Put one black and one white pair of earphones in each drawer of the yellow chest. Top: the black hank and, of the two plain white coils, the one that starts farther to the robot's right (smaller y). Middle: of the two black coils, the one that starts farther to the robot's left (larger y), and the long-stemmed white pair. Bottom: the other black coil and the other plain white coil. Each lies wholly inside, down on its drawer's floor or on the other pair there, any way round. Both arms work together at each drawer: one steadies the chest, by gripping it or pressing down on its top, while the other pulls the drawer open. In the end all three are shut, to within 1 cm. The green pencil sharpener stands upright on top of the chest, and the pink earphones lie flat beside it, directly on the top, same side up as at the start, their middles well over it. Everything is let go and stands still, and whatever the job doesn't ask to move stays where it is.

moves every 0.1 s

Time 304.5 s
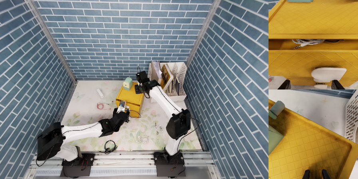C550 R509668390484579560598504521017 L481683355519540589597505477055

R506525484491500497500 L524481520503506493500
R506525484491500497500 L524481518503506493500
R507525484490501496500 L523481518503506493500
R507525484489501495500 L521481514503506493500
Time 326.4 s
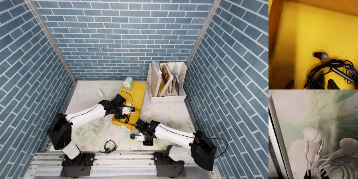C550 R521715306494600498507502600014 L480697351537588528507527404044

L499465499
L500452500
L498455498
L495461494498498499500
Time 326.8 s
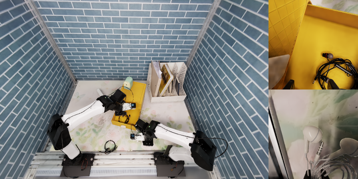C550 R521715306494600498507502600014 L482685353539587530508529405044

L492467491496495498500
L490472488496489494505
L490474487496485489505
L487477483497481486505
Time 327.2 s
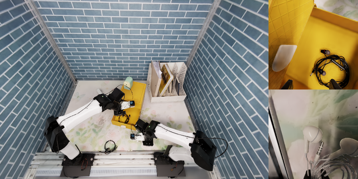C550 R521715306494600498507502600014 L480680351539587530517525405049

L486482481497479484500
L486485480498478483505
L486485483500477482500
R501486501501501503490 L489486484502479482506
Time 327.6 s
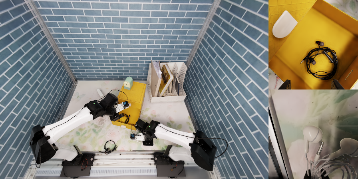C550 R522715306494600498507502600014 L473679343543583536542517411055

R502471502503502506490 L491486486503480483500
R502460503504503509490 L493486490503483485500
R499452507504503511490 L494487491504484486500
R499452508503503510490 L493488491504484486500
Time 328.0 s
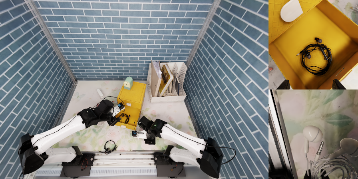C550 R522705307486599502512499599014 L470679337546577544558512419058

R499452508502502509490 L491490489505484487500
R495454512502502508490 L490490489505483487500
R492455516502502507490 L490490489506482487500
R489458518501502506490 L489491490506482487500
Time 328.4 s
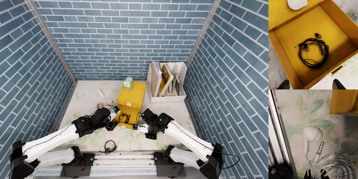C550 R520691313478597506517498599014 L467681331546571552570507429058

R483466522500502504490 L488492490507481488500
R479472526499502502490 L487492490507481488500
R475476529499502501490 L487493489507481489500
R472482530499503500490 L486494491507480489500
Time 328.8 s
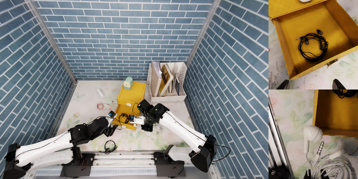C550 R513683321478597504519500598014 L465682325544565562579504439058

R469486530499504499490 L485494492507480490500
R468489530499505498490 L484495492507480491500
R467493530499506497490 L494500493508482492500
R466496529499507496490 L503507494509484493500
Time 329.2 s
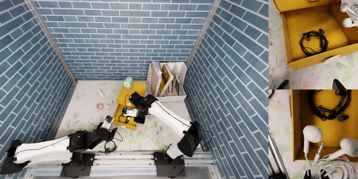C550 R503681331481598502523503597014 L464683320540559570587501450058

R467498528499507494490 L510513495511485494500
R471501524499509492490 L517515497513484492500
R476503520499509491490 L522514497515483490500
R483503513499509491490 L521507499514483489500
